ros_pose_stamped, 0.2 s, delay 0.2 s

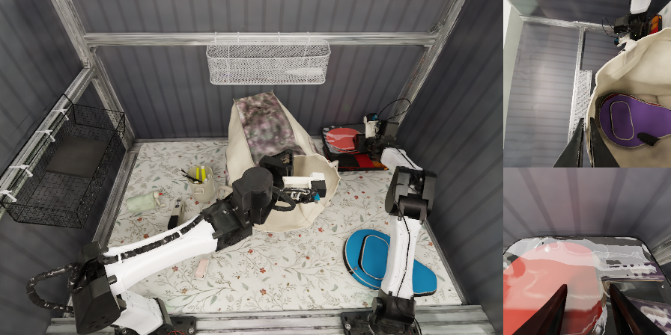R 672 -431 75, 84 3 -54, 5 -100 2, 59. L 305 -48 384, 87 -49 0, -6 -11 -99, 7. Camera -137 53 865, 64 -2 -77, -2 -100 0
right_pose: {position: {x: 0.6719, y: -0.4309, z: 0.0745}, orientation: {x: -0.878, y: -0.025, z: -0.479, w: 0.003}}
right_gripper: {position: 0.0591}
left_pose: {position: {x: 0.3052, y: -0.0483, z: 0.3838}, orientation: {x: -0.393, y: 0.587, z: -0.631, w: 0.321}}
left_gripper: {position: 0.0070}

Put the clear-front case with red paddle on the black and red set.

right_pose: {position: {x: 0.6445, y: -0.4320, z: 0.0585}, orientation: {x: -0.900, y: -0.012, z: -0.436, w: 0.009}}
right_gripper: {position: 0.0594}
left_pose: {position: {x: 0.3052, y: -0.0483, z: 0.3836}, orientation: {x: -0.393, y: 0.587, z: -0.631, w: 0.321}}
left_gripper: {position: 0.0000}
